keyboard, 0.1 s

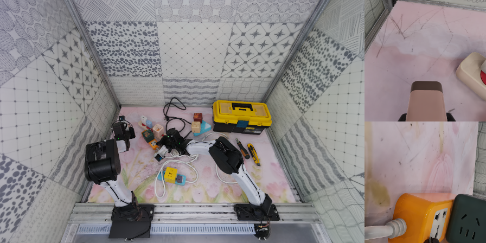R -149 829 488, -78 53 34, -49 -85 21, 0. L -346 782 567, -18 54 82, 98 0 21, 27. Camera 868, 1 78 63, 100 -1 0

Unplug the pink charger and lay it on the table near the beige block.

L> a8 f19 w2 i2 e1 x27
